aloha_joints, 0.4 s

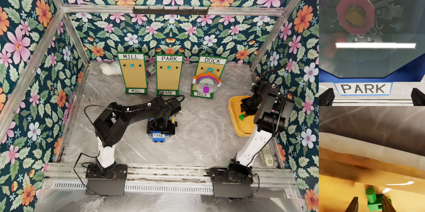R joints -21 117 81 -56 -2 48, 343 -433 32, -2 5 -100, -94 -35 0, 30. L joints -52 107 75 -63 8 -50, 184 43 66, -16 0 -99, 0 -100 0, 92. Camera -187 37 990, 51 2 -86, 3 -100 0
[-0.902, 1.874, 1.313, -1.097, 0.131, -0.879, 1.00, -0.374, 2.035, 1.418, -0.986, -0.040, 0.837, 0.33]

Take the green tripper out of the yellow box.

[-1.095, 1.620, 1.065, -0.916, -0.167, -1.079, 1.00, -0.374, 2.075, 1.421, -0.968, -0.044, 0.827, 0.32]
